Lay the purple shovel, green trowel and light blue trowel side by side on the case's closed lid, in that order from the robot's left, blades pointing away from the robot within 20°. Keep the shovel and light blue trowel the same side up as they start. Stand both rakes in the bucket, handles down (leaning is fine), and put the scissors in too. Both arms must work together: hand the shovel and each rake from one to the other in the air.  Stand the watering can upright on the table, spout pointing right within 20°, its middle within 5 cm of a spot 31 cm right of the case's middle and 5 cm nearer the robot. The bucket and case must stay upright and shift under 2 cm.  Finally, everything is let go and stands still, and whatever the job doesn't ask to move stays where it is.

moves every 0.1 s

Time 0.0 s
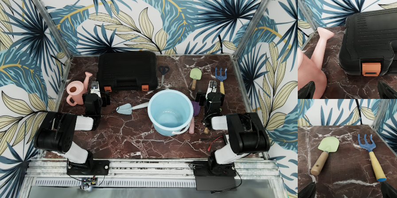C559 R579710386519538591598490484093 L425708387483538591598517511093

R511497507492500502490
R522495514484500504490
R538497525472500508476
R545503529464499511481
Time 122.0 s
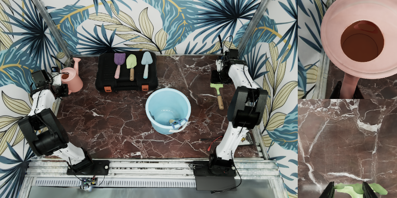C559 R590708401495593536600506498041 L382698385489578561599510506016

R513509506502508497490 L499502499
R510509502500505497490 L500502499
R509510500499503497490
R508510499499503497490
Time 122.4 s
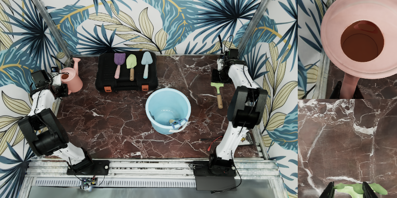C559 R591708403497592538600506494041 L381698385489578561599510506016

R507509499499502498490
R505508499
R504504500
R501502500
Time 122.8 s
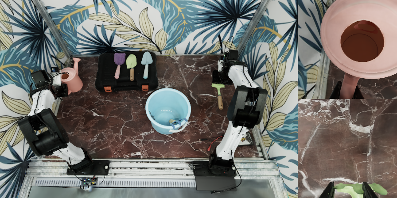C559 R593710402499593537600504492041 L381698385489578561599510506016

hold
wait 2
R499507499 L508487502500503500490
R499514499 L515472505499506500490
R499524499 L527447510500511500490
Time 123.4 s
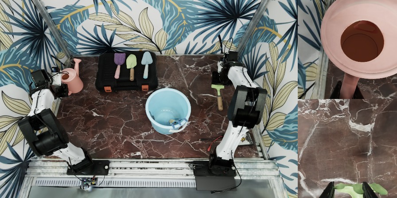C559 R593713402499593537600504492041 L383695385490580559600509504016

R499529501 L537425516501516501490
R500528503 L549418516501519501490
R500523505 L556424511498520500490
R500513507 L563439506495521498490
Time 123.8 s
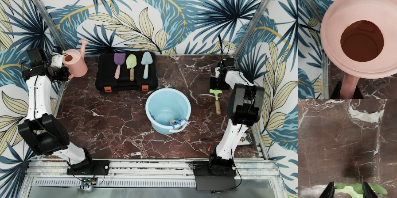C559 R592723400499594535600504492041 L396666393499575566598513486016

R500506507503499500490 L566450505492521498490
R500501506 L571467508489521498490
R499500504 L575478510488521498490
L579490510488521499490
